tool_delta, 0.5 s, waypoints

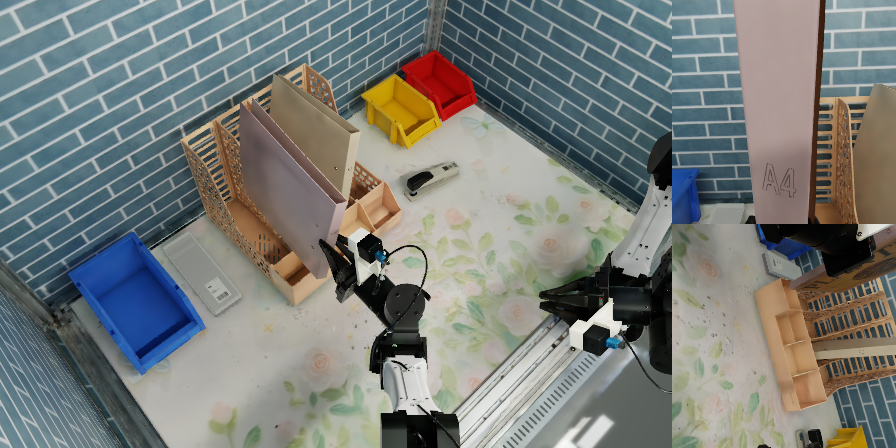R 333 844 404, -90 35 24, -17 -82 55, 13. L -17 828 506, -67 -16 73, 73 3 68, 17. Camera 1124, -1 84 55, 100 1 0

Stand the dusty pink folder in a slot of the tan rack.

R500500500500500500499 L474503595500511497483
